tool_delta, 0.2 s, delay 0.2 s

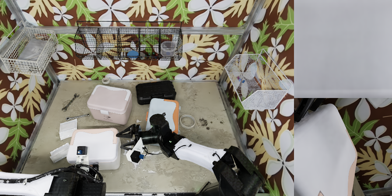R -107 674 310, -98 21 -3, -20 -89 40, 63. L -238 735 229, -2 71 71, 100 0 3, 56. Camera 876, 0 78 63, 100 0 0

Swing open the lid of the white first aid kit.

R500500500500500500501 L503500504499500500501
